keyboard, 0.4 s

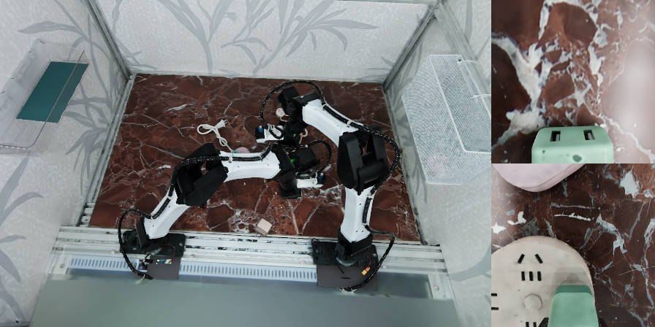R 132 848 513, -23 97 -1, -1 1 100, 26. L 173 901 367, 30 95 2, 6 0 -100, 40. Camera 922, 1 88 47, 100 -1 0

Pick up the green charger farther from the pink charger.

R> d2 f10 s4 k1 x26 L> x40
